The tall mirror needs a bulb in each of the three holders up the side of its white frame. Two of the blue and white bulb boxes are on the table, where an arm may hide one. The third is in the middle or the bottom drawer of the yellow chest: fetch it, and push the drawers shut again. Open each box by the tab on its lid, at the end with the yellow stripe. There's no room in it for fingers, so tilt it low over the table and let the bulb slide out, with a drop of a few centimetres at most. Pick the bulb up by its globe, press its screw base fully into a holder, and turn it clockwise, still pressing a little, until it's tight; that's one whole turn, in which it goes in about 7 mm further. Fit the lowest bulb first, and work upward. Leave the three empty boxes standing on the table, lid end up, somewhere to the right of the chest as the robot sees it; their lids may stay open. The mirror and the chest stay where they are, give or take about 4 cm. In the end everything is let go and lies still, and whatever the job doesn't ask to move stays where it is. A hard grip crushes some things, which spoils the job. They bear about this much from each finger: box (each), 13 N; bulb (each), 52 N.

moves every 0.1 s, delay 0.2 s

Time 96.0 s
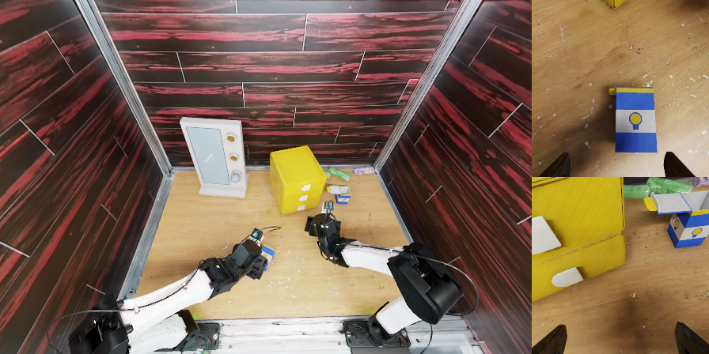C549 R555698365511555582598505483080 L489691326532575558588499452070

R480495480494507501500 L483485501503504499500
R485499479492509500500 L485486501503505499500
R486503476491509499500 L483486501502505499500
R476501472490509499500 L476481504504505497500
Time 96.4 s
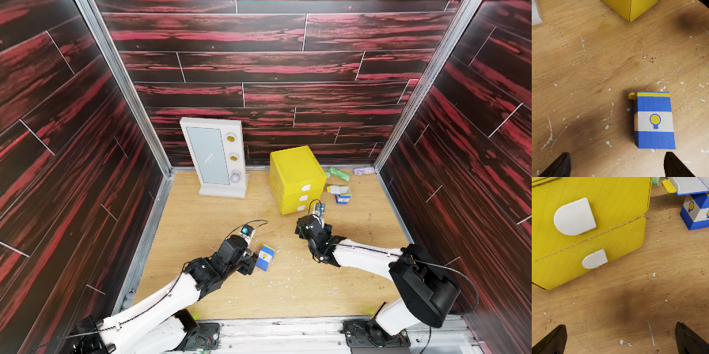C549 R546696360511560579598508480080 L483687328534572561588500452070

R483501477492507498500 L484484501503505498500
R487503477492508497500 L487484500503506498500
R488503475491509497500 L487484500503507498500
R478501472490509497500 L481477503505506496500
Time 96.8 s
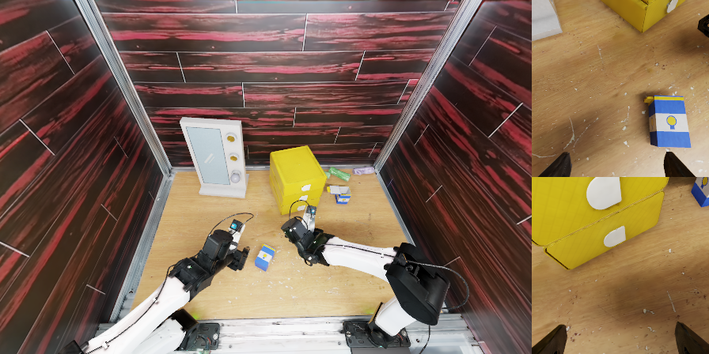C549 R536695354512566574597509476080 L476682330535569563588500452070

R485499477493507497500 L488478502505506496500
R488500476492507497500 L491475501506508496500
R489501474491508496500 L490473502506508496500
R478499471490507497500 L485466505508507495500
